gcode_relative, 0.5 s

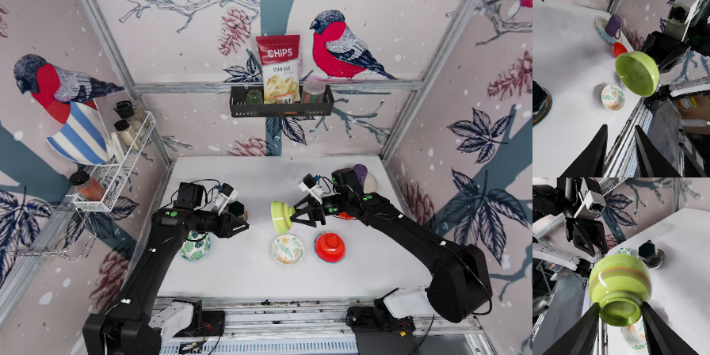R 264 -32 245, 0 93 -37, 87 -19 -46, 51. L 228 138 246, 19 -82 -53, -61 -53 60, 32. Camera -120 65 881, 65 -1 -76, -2 -100 -1

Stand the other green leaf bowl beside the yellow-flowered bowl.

T1 G91 G1 X-10.8 Y7.0 Z-25.1 A-20.7 B0.0 C-0.2 S44.1
T2 G91 G1 X-8.0 Y45.7 Z-46.1 A20.4 B-5.1 C-1.6 S31.9
